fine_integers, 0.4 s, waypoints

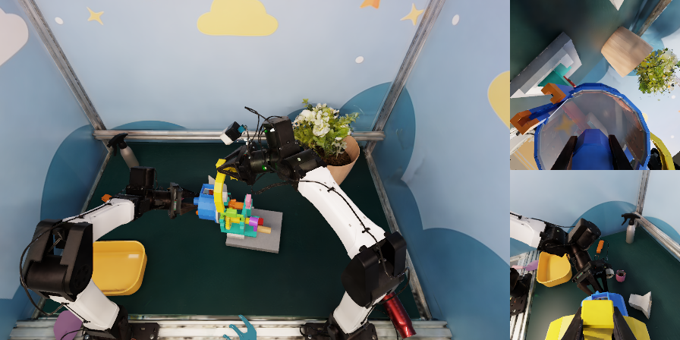R 351 17 341, 19 90 -38, 96 -25 -13, 26. L 364 118 151, 22 -91 -35, 69 -10 71, 30. Camera -117 -63 898, 63 0 -77, 0 -100 0
35081,1737,34125,-17365,-12220,-10386,2563,36435,11814,15051,17277,8871,-3108,2989

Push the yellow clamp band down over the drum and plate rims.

35211,3848,34092,-15132,-13138,-11914,0,36429,11820,15048,17279,8858,-3108,0
